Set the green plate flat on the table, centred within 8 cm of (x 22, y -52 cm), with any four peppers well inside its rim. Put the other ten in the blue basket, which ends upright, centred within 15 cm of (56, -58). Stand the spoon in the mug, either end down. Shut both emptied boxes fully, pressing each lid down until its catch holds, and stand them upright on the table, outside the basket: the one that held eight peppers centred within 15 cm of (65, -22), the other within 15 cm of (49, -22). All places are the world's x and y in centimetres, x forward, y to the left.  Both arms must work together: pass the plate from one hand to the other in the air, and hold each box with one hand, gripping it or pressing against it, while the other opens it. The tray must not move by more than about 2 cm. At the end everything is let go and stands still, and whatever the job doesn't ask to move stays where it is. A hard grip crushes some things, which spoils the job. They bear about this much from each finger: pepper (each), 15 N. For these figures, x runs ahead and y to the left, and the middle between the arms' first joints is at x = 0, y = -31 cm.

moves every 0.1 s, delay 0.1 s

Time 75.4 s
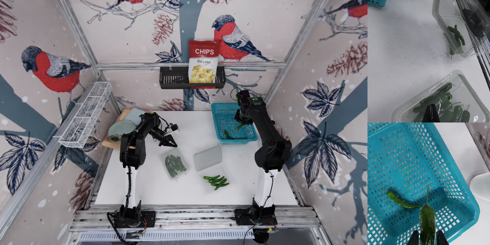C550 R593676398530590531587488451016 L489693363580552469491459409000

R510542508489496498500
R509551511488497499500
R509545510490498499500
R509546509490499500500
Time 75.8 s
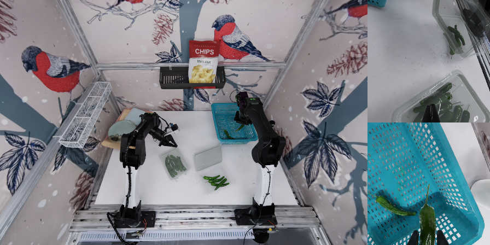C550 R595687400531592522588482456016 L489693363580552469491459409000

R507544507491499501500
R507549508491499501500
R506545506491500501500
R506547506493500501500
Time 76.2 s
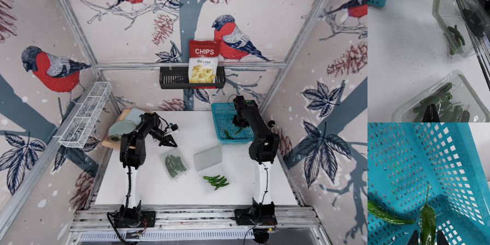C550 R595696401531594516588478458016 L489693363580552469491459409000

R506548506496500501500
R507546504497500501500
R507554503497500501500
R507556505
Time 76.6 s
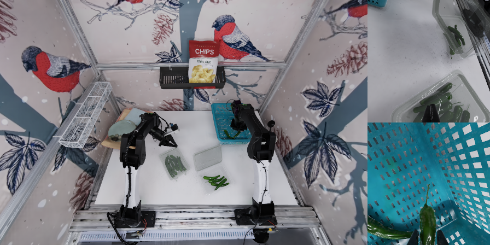C550 R595706401530595512588477459016 L489693363580552469491459409000

R506551504
R506539504499500500514
R506526504500500500511
R506519503500500500505
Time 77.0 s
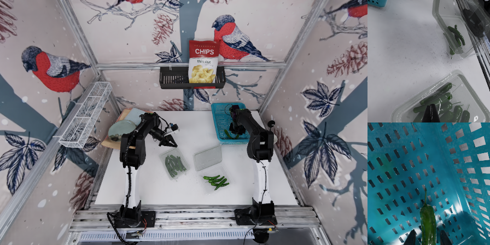C550 R595716402530595512588477459028 L489693363580552469491459409000

R506519500
R504497494497501500500
R501474490497501501500
R493457479498503501500
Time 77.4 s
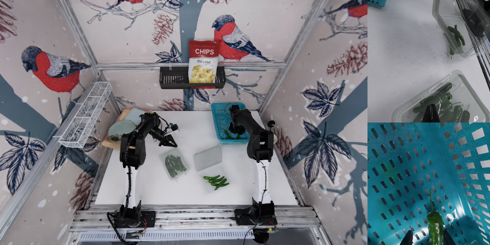C550 R595716402530595513588477459028 L489693363580552469491459409000

R484444471500504502500
R478437461501505502500
R472436457502505503500
R470442454501506503500
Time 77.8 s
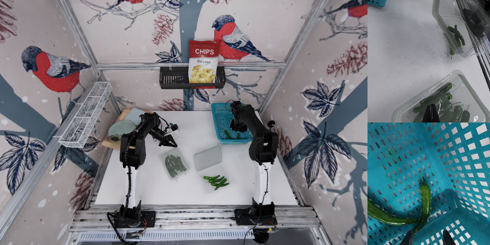C550 R590697395529595514587480456028 L489693363580552469491459409000

R472449452499507503500
R475464452498508503500
R476474453498508503500
R477480454499508503500
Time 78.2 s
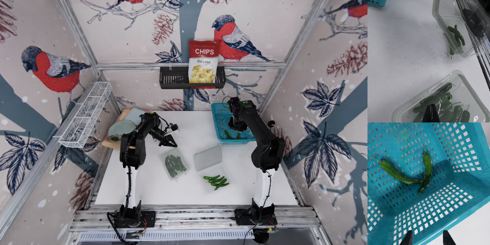C550 R582684384527595515586483452028 L489693363580552469491459409000

R476487456500508503500
R475491456501507504500
R474495457502508504500
R483496471502507503500
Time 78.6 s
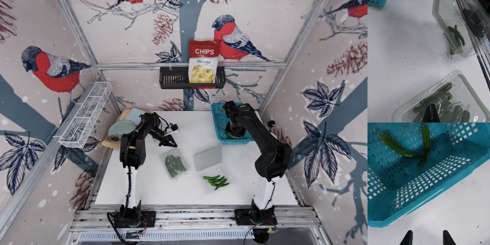C550 R573679369526596513584485448028 L489693363580552469491459409000

R482497474503507503500
R481498471503507504500
R476498463503507504500
R481496473504506504500
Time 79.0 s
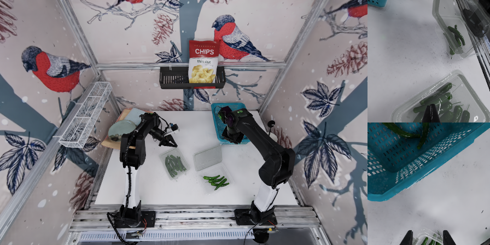C550 R568679361525596514582487445028 L489693363580552469491459409000

R482495475504507504500
R481498472504508503500
R477499464503508503500
R482499472503506503500
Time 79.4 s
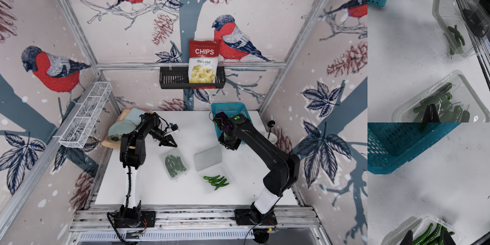C550 R560678352522596516581491442028 L489693363580552469491459409000

R485499473503508503500
R485501470502508503500
R479502463502508502500
R485501471502506502500
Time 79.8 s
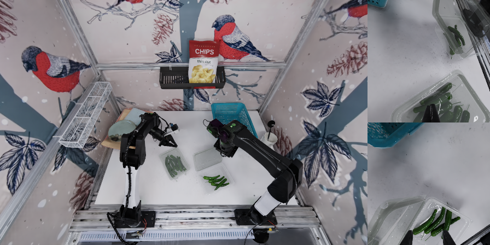C550 R553678343520596519579496439028 L489693363580552469491459409000

R488505472501508501500
R489511470500509501500
R483515464500508501500
R488511473500506501500
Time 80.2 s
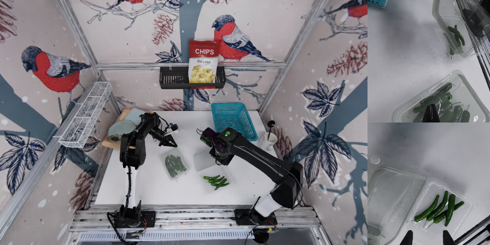C550 R546680332519596519577497436028 L489693363580552469491459409000

R487513476501508501500
R486517475501508502500
R484521470501507501500
R487516477500506501500
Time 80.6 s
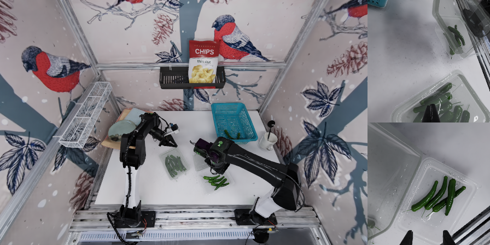C550 R542684325519596518574498433028 L489693363580552469491459409000

R490513482501507502500
R492512485501507501500
R493515483500505500500
R493513485499505500500
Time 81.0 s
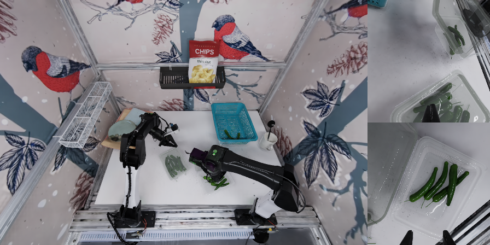C550 R537688319518597519572500430028 L489693363580552469491459409000

R495513488499504499500
R497512489499504498500
R499513490498503497500
R500512490498503497500
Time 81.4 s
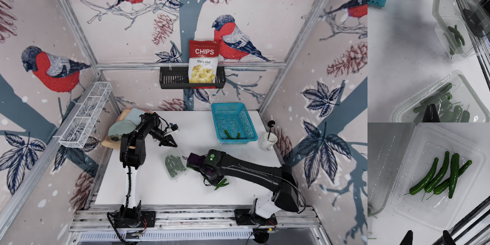C550 R534689316516597519570502429028 L489693363580552469491459409000

R500512490498503497500
R500512490498502497500
R501511492498502497500
R503510495499501497500
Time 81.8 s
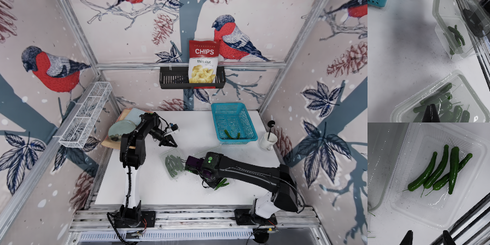C550 R533691314516597518569502428028 L489693363580552469491459409000

R504508496499501497500
R505508496499501496500
R505507496499501496500
R505507496499500496500
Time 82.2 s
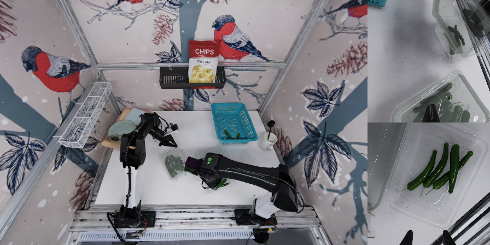C550 R533691314516597518568502427028 L489693363580552469491459409000

R505506497499500497500
R503503499
R502501500
hold
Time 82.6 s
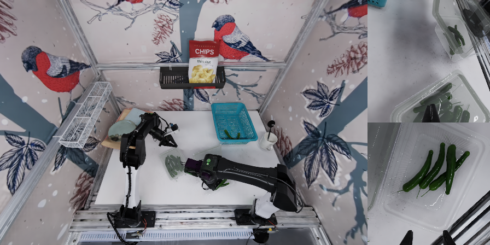C550 R534693313519597517568500427028 L489693363580552469491459409000

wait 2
R510508504496503495495
R519517509493507490495
R529525512492510489500
R535528513492512491500
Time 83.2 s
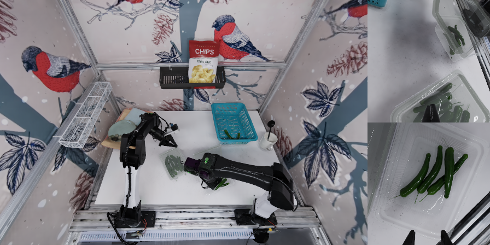C550 R537698315527596512563492423023 L489693363580552469491459409000

R529522510495509495500
R521520511500508503500
R515520512504506507500
R513518512507506510500
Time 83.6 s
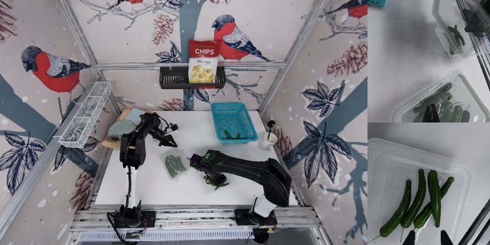C550 R547705317534594505554485417023 L489693363580552469491459409000

R504512513508504511500
R498510513508502510500
R496509512506501508500
R497508511505501506500
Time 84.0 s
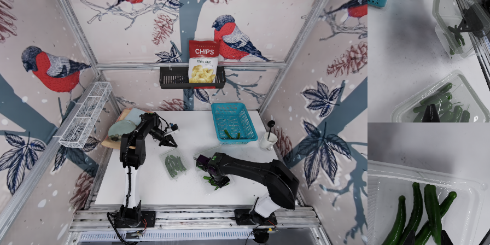C550 R551711319529596507551491414023 L489693363580552469491459409000

R497505510505501506500
R498505509505500505500
R499505508504500505500
R499504509504500504500
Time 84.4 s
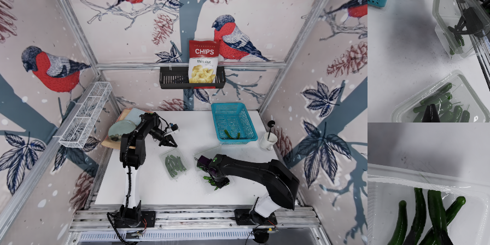C550 R551715319526596509550494414023 L489693363580552469491459409000

R499501509504500504500
R499499508504500504500
R499498507503500503500
R500497506503500502500
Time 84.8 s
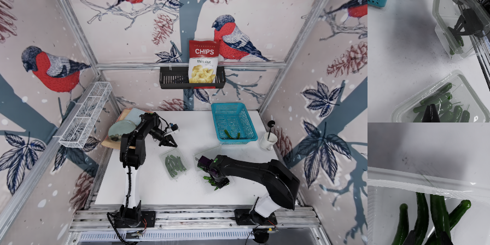C550 R551716320524596510550497413023 L489693363580552469491459409000

R500497505502500502500
R500497505
R500497504
R500498503
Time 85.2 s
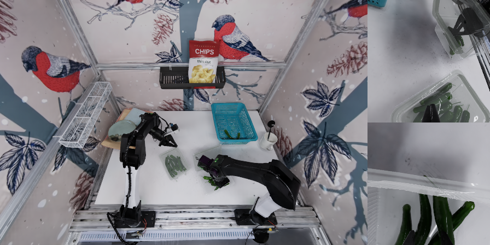C550 R551716321523597511549498413023 L489693363580552469491459409000

R500498502
hold
R500506501
R500513501
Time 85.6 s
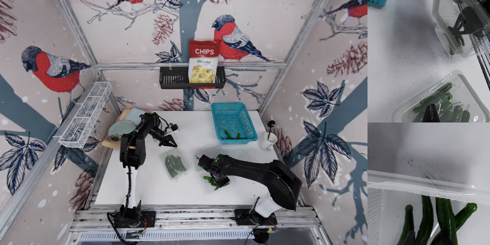C550 R551716322523597512550499413023 L489693363580552469491459409000

R499520501
R499523502
R498519502500500499495
R498512501500500499495
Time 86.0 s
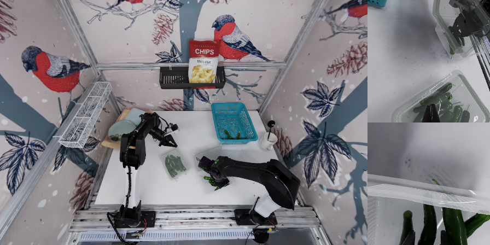C550 R551721322522597512550500413021 L489693363580552469491459409000

R498507501500500500495
R498506500499500500495
R498506500499500500495
R498506500499500500495
